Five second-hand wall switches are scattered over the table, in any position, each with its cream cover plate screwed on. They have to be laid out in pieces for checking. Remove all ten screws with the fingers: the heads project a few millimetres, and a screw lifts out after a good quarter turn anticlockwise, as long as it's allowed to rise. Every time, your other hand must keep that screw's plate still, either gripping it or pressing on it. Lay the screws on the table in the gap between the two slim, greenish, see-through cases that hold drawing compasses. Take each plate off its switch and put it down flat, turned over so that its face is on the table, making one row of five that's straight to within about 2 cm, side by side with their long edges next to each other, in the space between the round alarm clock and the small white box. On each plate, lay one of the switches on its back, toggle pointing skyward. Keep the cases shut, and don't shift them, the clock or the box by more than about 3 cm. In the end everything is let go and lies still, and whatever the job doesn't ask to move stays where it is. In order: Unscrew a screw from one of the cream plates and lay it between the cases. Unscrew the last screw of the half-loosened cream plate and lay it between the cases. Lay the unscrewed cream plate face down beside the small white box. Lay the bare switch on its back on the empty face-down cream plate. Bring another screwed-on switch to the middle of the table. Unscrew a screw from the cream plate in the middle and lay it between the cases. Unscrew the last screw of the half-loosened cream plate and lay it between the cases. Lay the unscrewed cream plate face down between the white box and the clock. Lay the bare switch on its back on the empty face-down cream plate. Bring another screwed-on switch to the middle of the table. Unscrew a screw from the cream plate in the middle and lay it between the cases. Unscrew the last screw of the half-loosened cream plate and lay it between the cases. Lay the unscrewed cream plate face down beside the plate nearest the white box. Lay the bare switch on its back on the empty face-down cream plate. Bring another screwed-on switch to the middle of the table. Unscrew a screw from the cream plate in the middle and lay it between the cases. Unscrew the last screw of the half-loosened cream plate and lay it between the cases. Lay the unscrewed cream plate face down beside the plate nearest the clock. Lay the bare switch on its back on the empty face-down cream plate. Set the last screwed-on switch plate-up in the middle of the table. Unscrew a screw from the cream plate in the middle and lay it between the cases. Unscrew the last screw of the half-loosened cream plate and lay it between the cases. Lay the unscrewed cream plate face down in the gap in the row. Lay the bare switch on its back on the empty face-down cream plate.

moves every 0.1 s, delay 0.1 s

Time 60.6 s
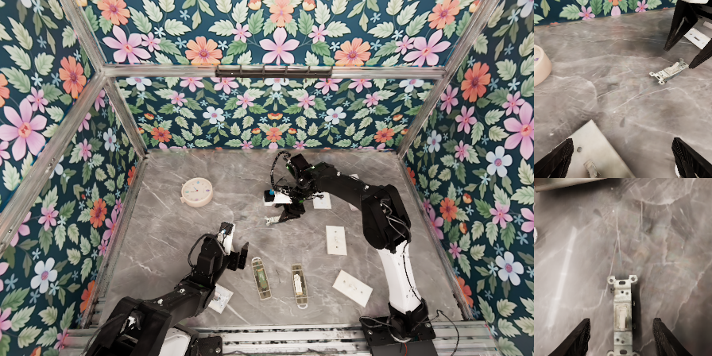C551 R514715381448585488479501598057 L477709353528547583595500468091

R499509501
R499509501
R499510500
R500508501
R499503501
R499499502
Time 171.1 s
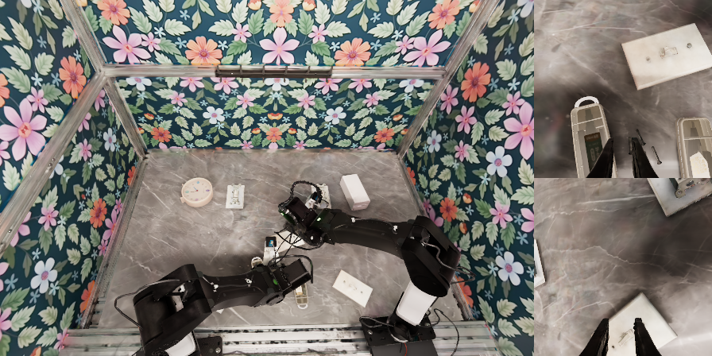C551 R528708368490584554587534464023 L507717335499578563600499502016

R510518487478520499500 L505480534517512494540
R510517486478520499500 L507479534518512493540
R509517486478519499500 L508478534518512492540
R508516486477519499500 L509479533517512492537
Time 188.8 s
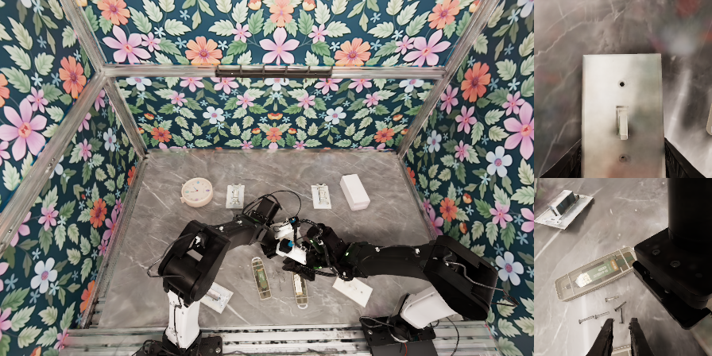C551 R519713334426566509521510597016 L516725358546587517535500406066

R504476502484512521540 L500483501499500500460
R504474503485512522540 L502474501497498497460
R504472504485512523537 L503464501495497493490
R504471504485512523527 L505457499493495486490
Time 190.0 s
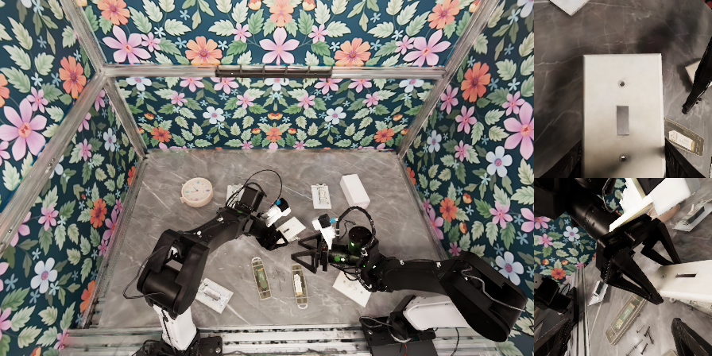C551 R526692339405520523530564571091 L517706354572569508547460421066

R511466511487515524500 L513454488488494473490
R512467513487516524500 L513453488488493473490
R513467514487516524500 L512451488489493473490
R513467514487516524500 L512449490489494473490
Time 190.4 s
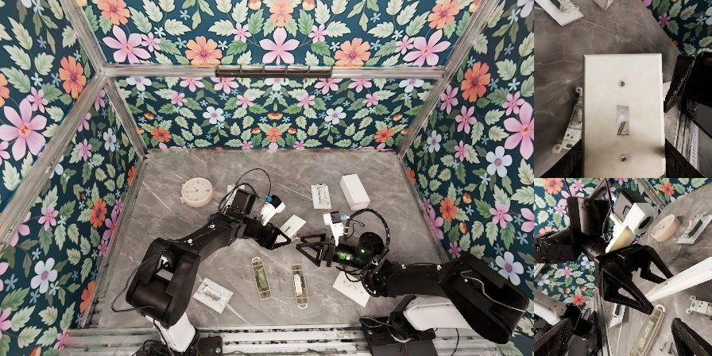C551 R528684341406505533524578558091 L518698350584554507545439434066

R514468514487516524500 L512448491490494473490
R513469514486516524500 L511448492491494473490
R512469514486516524500 L510449491491494474490
R510471516486517524500 L510447492491494474490
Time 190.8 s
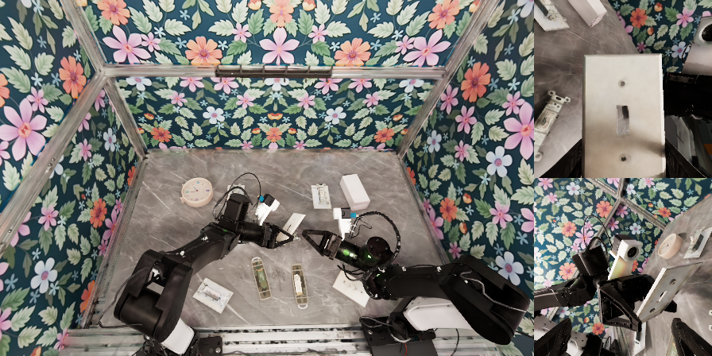C551 R530676345411493544516587546091 L520691348592538510537424447066

R507472518486517524500 L510445492492494474490
R505478518488515520500 L509448492494495476490
R503483518492512516500 L508452492497496479490
R502490515494510511500 L508456493499497482490
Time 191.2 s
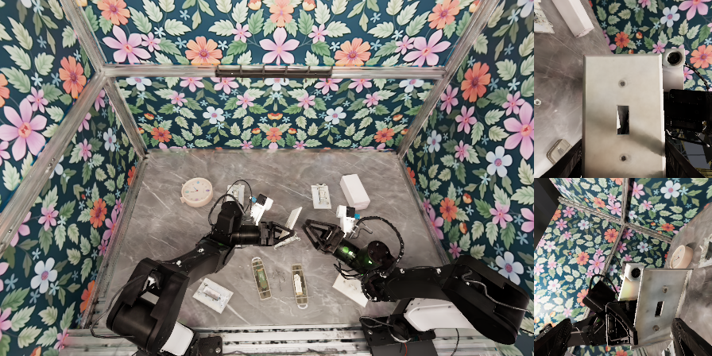C551 R530669348420483557503594533091 L521682346597519516524410464066

R501494512495507509500 L507461494501498485490
R501493508497506507500 L506467495503498488490
R502494506499504506500 L505469495502497488490
R502496504499503504500 L504471494501496487490
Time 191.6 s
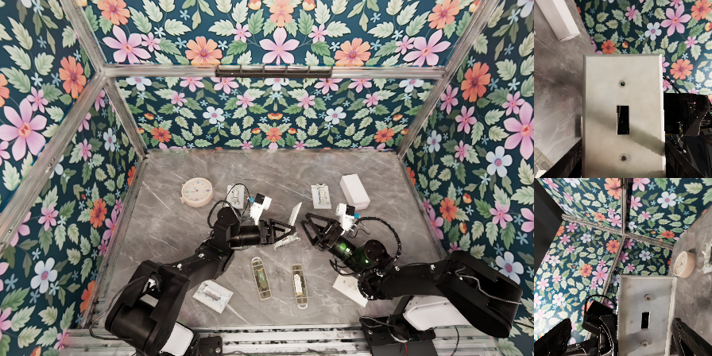C551 R529668350423481561500596530091 L522677345598510519515406469066

R502497503499503504500 L504470494499496485490
R502498503500503503500 L503471495501496487490
R502497503500503503500 L503474497503498490490
R502498502500502502500 L503479498505499493490
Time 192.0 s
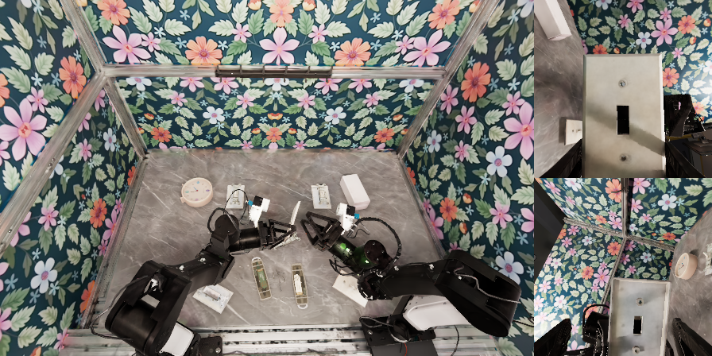C551 R529668351424480562499596529091 L522674344597503522508404475066

R501498501 L503483498505499495490
L503486497505500496490
L503488497505500497490
L502490497504500498490
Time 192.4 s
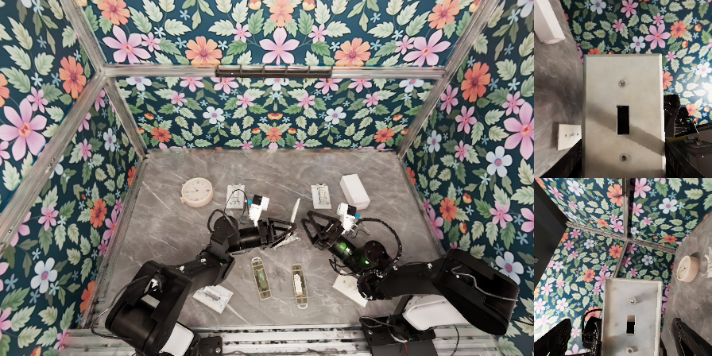C551 R530667351425479563498596529091 L523671344597499523505404474066

L501493498503500499490
L500494499
L500495499
L500497499
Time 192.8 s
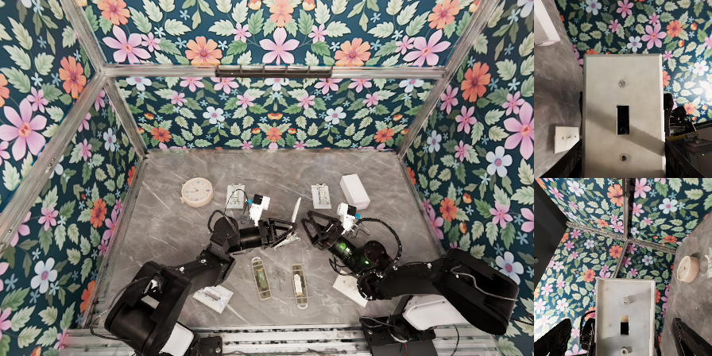C551 R530667351425479563498596529091 L523670343597497523504404472066

hold
hold
hold
R496501503
R492502507499500500500
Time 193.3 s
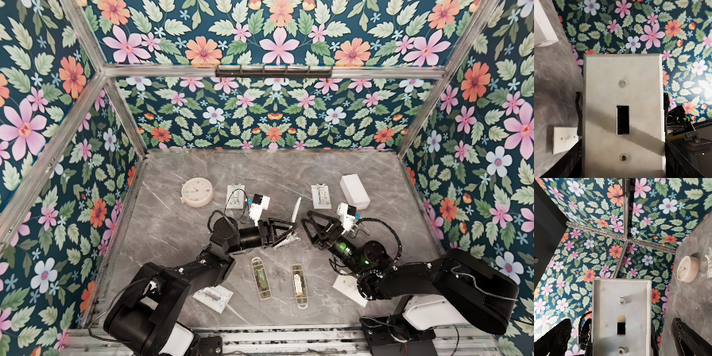C551 R530667351425479563498596529091 L523669343597497523504404471066

R489501509
R490499508
R493496506499500501500
R495496506
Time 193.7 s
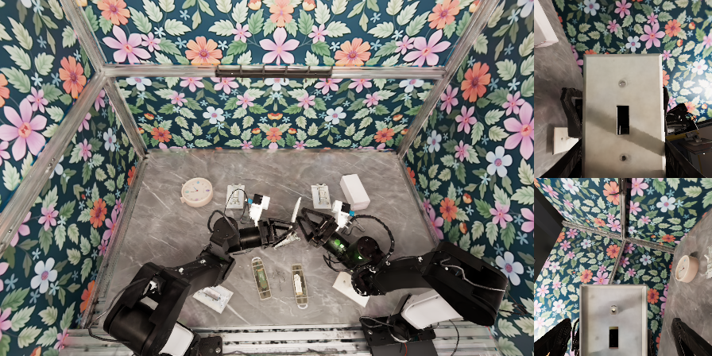C551 R526668354425480563498596528091 L523669343597497523504405471066

R495497506
R495501506
R496503504497500499500
R498502502497500498500
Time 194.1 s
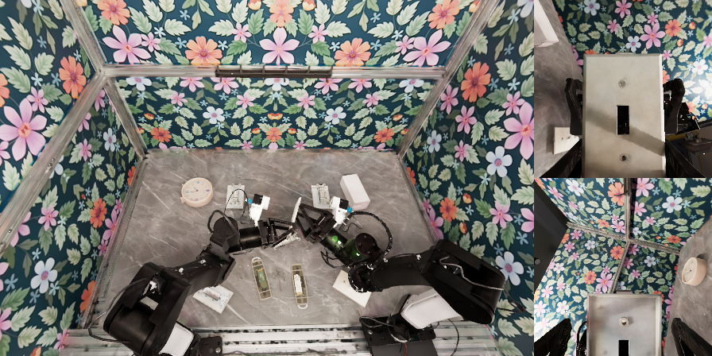C551 R524665356425478563496596529091 L523669343597497523504404471066

R500502500498500498500
hold
hold
hold
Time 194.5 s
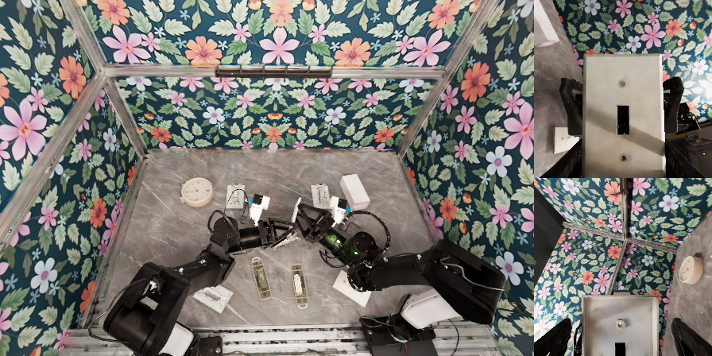C551 R524666356425480563497596527091 L523669343597497523504404471066

hold
hold
hold
R500502500
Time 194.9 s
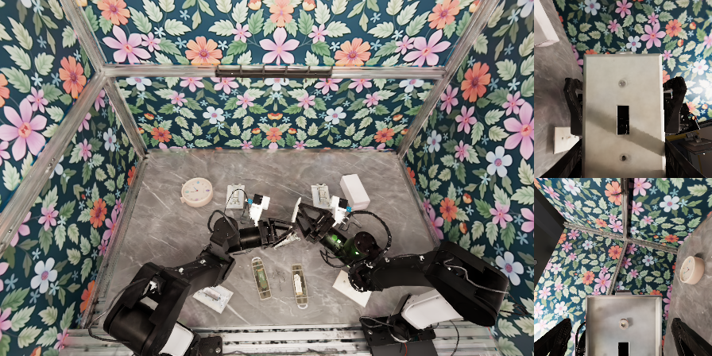C551 R524665356425480563497596528091 L523669343597497523504404471066

R500502500499500500483
R500502500499500500483
R500501500499500500460
R501501501500500500460
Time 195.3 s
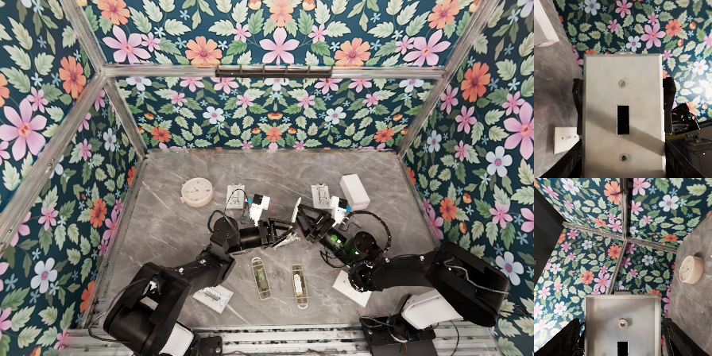C551 R524666356425480563498596527066 L523669343597497523504404471066

R501500500500500500460
R500500500500500500460
R500500500500500500460
hold
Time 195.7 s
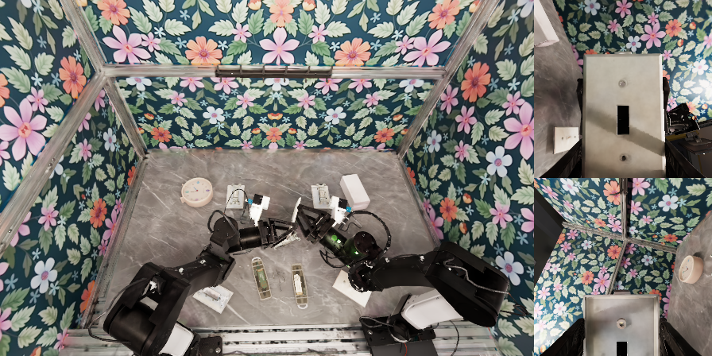C551 R524666356425481563498596527066 L523669343597497523504404471066

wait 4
L499499500500500499514
L498499500
L498499500500500499520
R501500500 L497500500500500500508
